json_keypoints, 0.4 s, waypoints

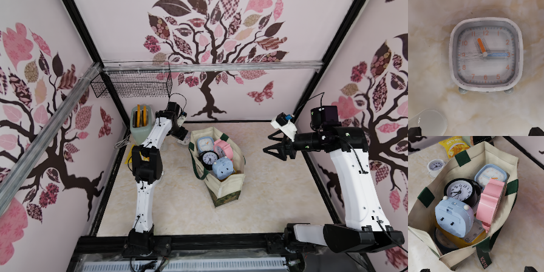R 267 -187 379, 38 73 -57, 86 -51 -7, 70. L 541 205 123, 37 -5 -93, -45 -88 -14, 80. Camera -116 60 891, 64 -1 -77, -2 -100 -1
{"right": {"points": [221.8, -274.0, 447.6, 228.8, -164.2, 382.0, 305.9, -209.8, 375.4]}, "left": {"points": [496.5, 210.8, 234.0, 518.2, 161.1, 115.8, 563.8, 249.4, 129.6]}}

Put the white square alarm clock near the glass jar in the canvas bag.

{"right": {"points": [221.8, -274.0, 447.7, 228.9, -164.3, 382.1, 305.8, -209.7, 375.6]}, "left": {"points": [497.4, 209.6, 219.2, 515.4, 160.9, 99.8, 560.9, 250.0, 113.0]}}
